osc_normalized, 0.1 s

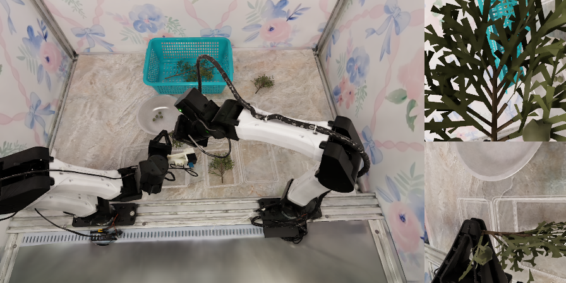R 193 49 178, 23 57 -79, -8 -80 -60, 24. L 222 103 144, 98 -11 -16, -13 24 -96, 7. Camera -169 -39 838, 46 -2 -89, -4 -100 0

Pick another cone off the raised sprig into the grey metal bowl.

[0.010, 0.019, -0.027, 0.000, 0.000, 0.000, 0.49, 0.000, 0.000, 0.000, 0.000, 0.000, 0.000, 1.00]
